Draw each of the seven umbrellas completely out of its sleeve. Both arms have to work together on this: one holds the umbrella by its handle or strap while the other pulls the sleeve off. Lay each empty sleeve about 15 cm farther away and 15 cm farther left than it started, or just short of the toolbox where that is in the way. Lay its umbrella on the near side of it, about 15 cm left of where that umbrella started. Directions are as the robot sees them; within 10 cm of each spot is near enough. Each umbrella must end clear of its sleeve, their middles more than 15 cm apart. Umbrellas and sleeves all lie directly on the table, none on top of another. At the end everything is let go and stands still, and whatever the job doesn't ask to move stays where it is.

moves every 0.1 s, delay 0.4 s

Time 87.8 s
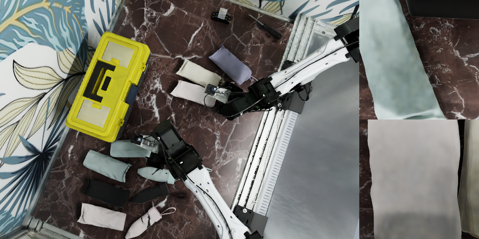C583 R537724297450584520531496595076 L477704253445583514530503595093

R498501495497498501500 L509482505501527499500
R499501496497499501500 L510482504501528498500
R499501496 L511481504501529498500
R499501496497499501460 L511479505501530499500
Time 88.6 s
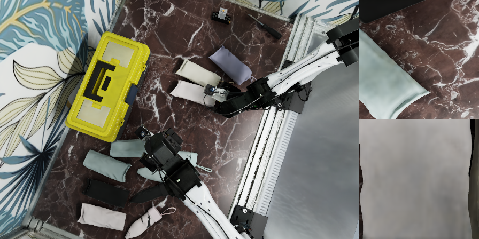C583 R535726297447583517529499596058 L481698253463587534571502571093

R501500498499499500460 L513478503502531500500
R501498498 L515482502501531499500
R501496499 L515484503501531499500
R499483497500495500490 L515487503501531498500
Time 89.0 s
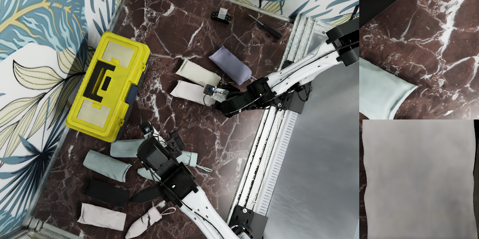C583 R535726297447583516529500596052 L484692255475587542587502548093

R498470497500491499490 L515492502500531497500
R495463495501485500490 L516496500499531497500
R490458493501481502490 L517497500499530496500
R488461491501476504490 L517497499500530496500
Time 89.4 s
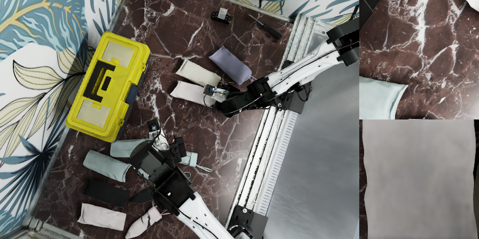C583 R536725296447583514528501596052 L487686255487587548598503522093

R489466490501474503490 L517497499501529496500
R489471490501472503490 L516499497501528496500
R487472488501471504490 L517501497502528496500
R486473487500470505490 L516503497502527495500
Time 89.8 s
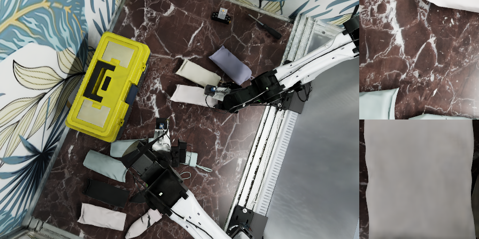C583 R536717295447585505511502599052 L490684256501588548600502494093

R486474486499469506490 L515505497503526495500
R485475485498469507490 L514508496503524494500
R486476485498469507490 L513511496504522494500
R486477483498468507490 L511516496505520493500
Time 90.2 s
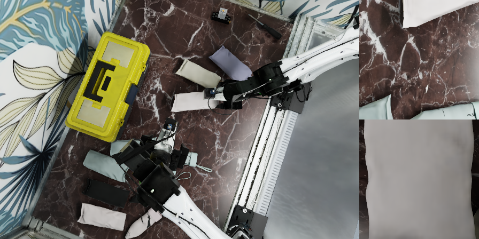C583 R536714294451587492485501599052 L493683255513588546595503468093

R487480483498469506490 L508520496506517493500
R489484485498476506490 L506516498505512493500
R491486487497479505490 L507517497505509492500
R491486488497482505490 L507517498504508492500
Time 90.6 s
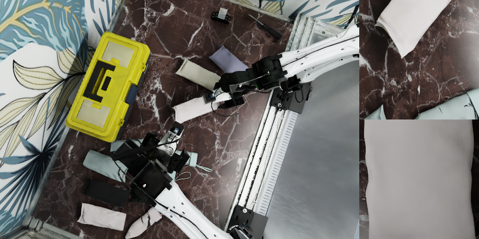C583 R535711292454586478459502591052 L495686254525587542585501448093

R490486489497484505490 L507518498504506491500
R490486489497486505490 L505517499504505492500
R490486489497488505490 L505516500504504492500
R490486490497489504490 L504514501504503493500
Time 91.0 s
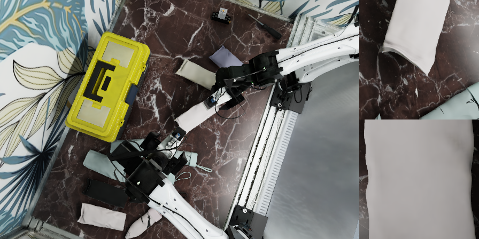C583 R535711291460586468441502581052 L496690253531585542579502438093

R490486491497490504490 L503514501504502493500
R490486491496491504490 L503514500503502493500
R491487492496492504490 L503512500503501493500
R491487492496494503490 L503509501503501493500
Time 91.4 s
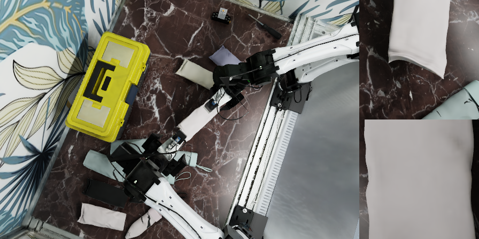C583 R535711289464586464432502573052 L496694252535584542576502434093

R491487493497496503490 L504507502502500493500
R491487493496498503490 L504506502502500493500
R491487493496498503490 L504505502502499493500
R491487494496498503490 L504504502502499494500
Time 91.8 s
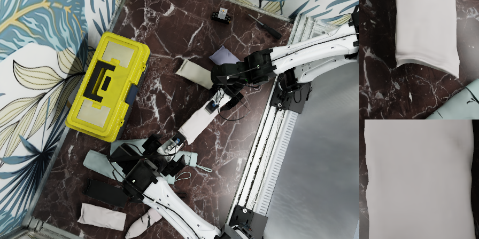C583 R535711289466586461427502569052 L496696252536583542574502433093

R492488495497499503490 L503503501501499495500
R495493496498499502490 L503503500501499496500
R499498498 L502502500
hold
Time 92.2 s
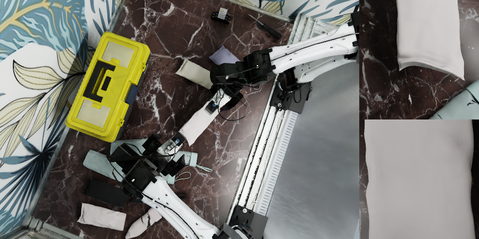C583 R534709288466585460426502568052 L496697252538582543574501433093

hold
hold
hold
L505501509
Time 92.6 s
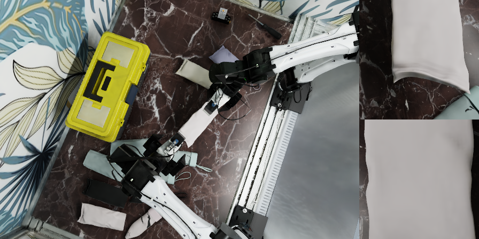C583 R533708287465584458426502567052 L497698252541580544574499433093

L511501519
L522505527499499500500
L532509531499498500500
L530515527
L521514523501497502500
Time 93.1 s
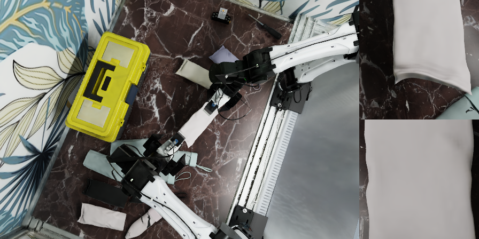C583 R533708287465584458426502567052 L497698253540580545575499434093

L508510517504497505500
L502510512505497506500
L500506508505498506500
L500501508505499506500
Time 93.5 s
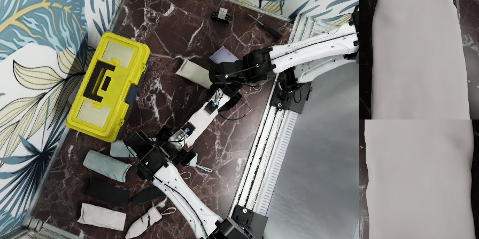C583 R533708287465584458426502567052 L509706261545580540574492433093

L498492507505499506460
L499488506505500506460
L498485504504500505460
L498483503504500505460
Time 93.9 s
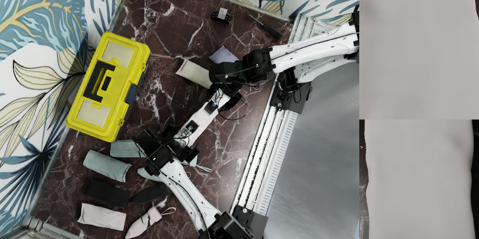C583 R533708287465584458426502567052 L510714261544580542576492435093

L497483502504500505460
L497482502504500505460
R502500504 L493483496503501505490
R506500507 L488483490503501505490
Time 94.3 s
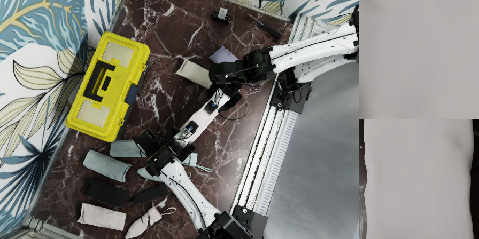C583 R533708287465584458426502567052 L509715261543580543576494435059

R512500513 L479483480503501505490
R518500519 L471484471503501505490
R520500517 L476484474502502504490
R520501515 L479485475501503504490
R520502512 L484487478501504504490
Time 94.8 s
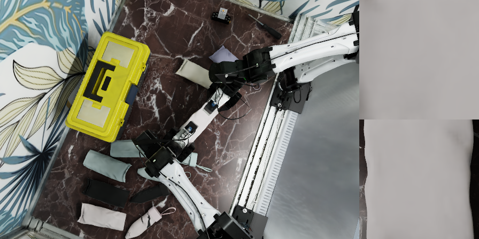C583 R532707288464583458426502567052 L507714260542579544577495436059

R520504511 L486490479500504503490
R520505511500500497490 L487492480499503503490
R518505508500500496490 L491494485499503502490
R517506507500500496490 L494496488498504502490
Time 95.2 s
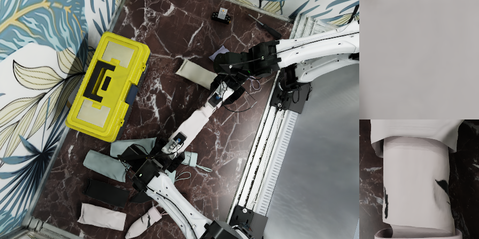C583 R535706294462582458426500567052 L499712252540579546578498437059

R517506504499499496490 L494497489498503502490
R517506503499499496490 L492497490498502502490
R517505502499499496490 L491497489498502502490
R516504501498499496490 L491497490498502502490
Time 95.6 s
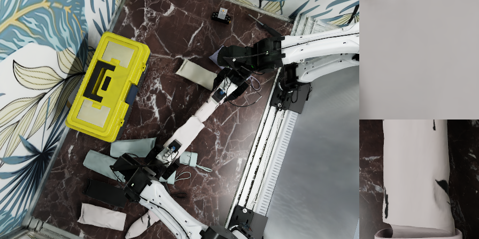C583 R537706297461582459426499568052 L495711247540579547577499436059

R516504501498499496490 L492498490498502502490
R516505501498499496490 L494498491497501502490
R515505499498499496490 L496498494497501502490
R514505497498499496490 L497498496497501502490
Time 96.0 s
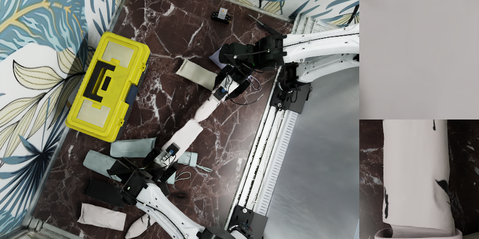C583 R539706299461583460426498568052 L493711245540578547577499436059

R513505496498499496490 L497498496497502502490
R513505496497499496490 L497498497497502502490
R513505496497499496490 L497497497497501502490
R511504497498499496490 L498498497
